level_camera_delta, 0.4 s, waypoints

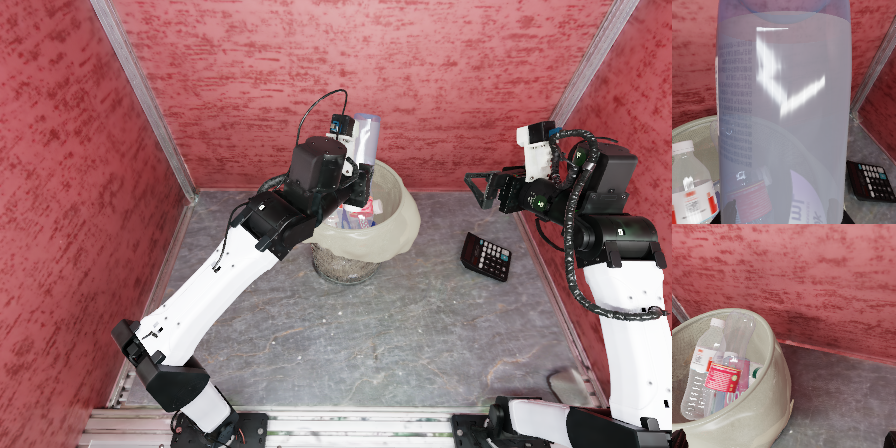R 291 436 471, -42 35 84, 91 18 38, 89. L 44 432 485, 45 31 83, 89 -15 -43, 43. Camera 880, 0 78 63, 100 0 0

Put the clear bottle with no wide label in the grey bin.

R501516503495498501501 L480484557509502495457
